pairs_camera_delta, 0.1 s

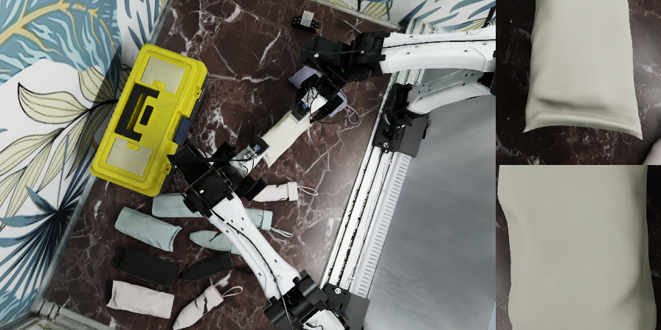R 151 -136 838, -38 49 78, -70 -71 10, 51. L 4 -4 784, 46 -32 83, 69 71 -11, 93. Camera 909, 0 -11 -99

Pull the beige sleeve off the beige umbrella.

R: grip=-41 | L: position x=+21 y=-29 z=+12 rotation rx=+0.4 ry=-0.5 rz=-0.3 grip=+1
